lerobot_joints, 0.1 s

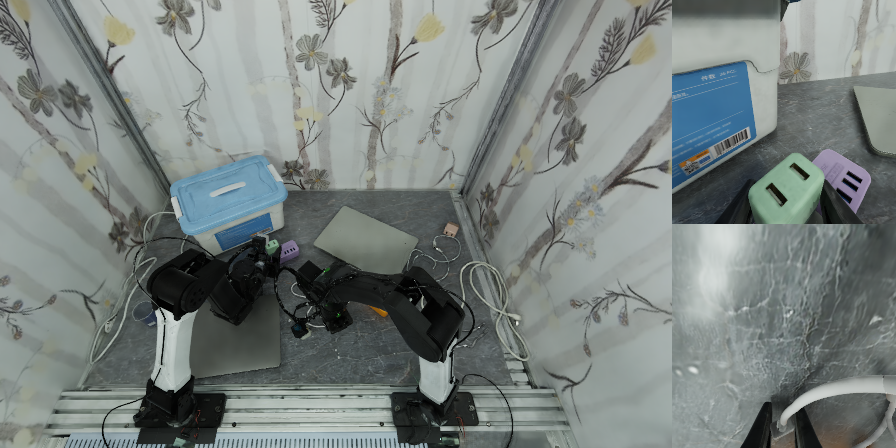R joints 48 106 67 -51 0 -70, 209 -64 20, -2 -1 -100, 88 48 -3, 15. L joints -23 124 37 78 -10 0, 447 136 54, 95 -26 -17, -26 -96 -2, 43. Camera -127 -68 887, 63 0 -78, 0 -100 0
{"right_j1.pos": 48.5, "right_j2.pos": 106.4, "right_j3.pos": 67.2, "right_j4.pos": -50.9, "right_j5.pos": 0.4, "right_j6.pos": -69.7, "right_grip.pos": 15, "left_j1.pos": -23.2, "left_j2.pos": 124.2, "left_j3.pos": 36.5, "left_j4.pos": 78.3, "left_j5.pos": -10.0, "left_j6.pos": -0.4, "left_grip.pos": 46}

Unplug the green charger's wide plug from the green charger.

{"right_j1.pos": 48.7, "right_j2.pos": 105.1, "right_j3.pos": 66.8, "right_j4.pos": -51.2, "right_j5.pos": 0.7, "right_j6.pos": -69.6, "right_grip.pos": 0, "left_j1.pos": -23.2, "left_j2.pos": 124.2, "left_j3.pos": 36.5, "left_j4.pos": 78.3, "left_j5.pos": -10.0, "left_j6.pos": -0.4, "left_grip.pos": 0}
